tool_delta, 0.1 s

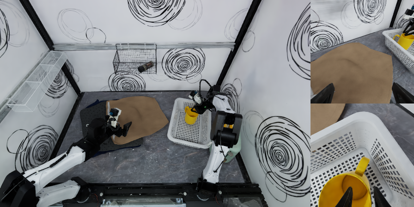R 262 771 607, -47 80 37, 68 6 73, 32. L -180 671 447, 49 33 81, 86 0 -52, 89. Camera 881, 0 76 65, 100 0 0

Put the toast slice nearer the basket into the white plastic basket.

R521484423477500509501 L500500500500500500501
